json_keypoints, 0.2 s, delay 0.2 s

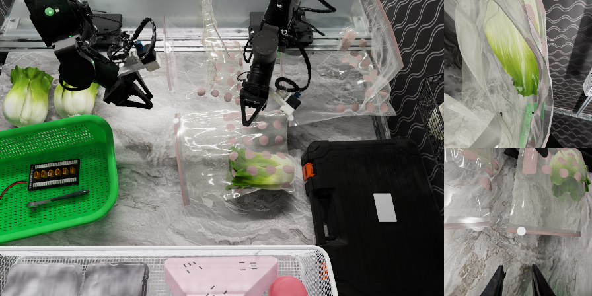R 307 -63 133, 16 66 -74, 94 13 31, 31. L 340 182 75, 90 -27 -35, 32 -15 94, 36. Camera 677 113 716, -38 0 -92, 1 100 0
{"right": {"points": [288.8, -141.9, 220.9, 283.3, -66.0, 124.6, 331.6, -59.5, 140.7]}, "left": {"points": [231.9, 214.0, 117.1, 348.7, 177.7, 101.9, 330.7, 186.0, 49.0]}}

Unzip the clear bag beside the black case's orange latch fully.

{"right": {"points": [286.7, -133.0, 212.4, 281.3, -57.4, 115.8, 330.6, -50.4, 132.7]}, "left": {"points": [223.3, 217.3, 117.6, 338.8, 179.3, 101.8, 323.6, 187.0, 54.0]}}
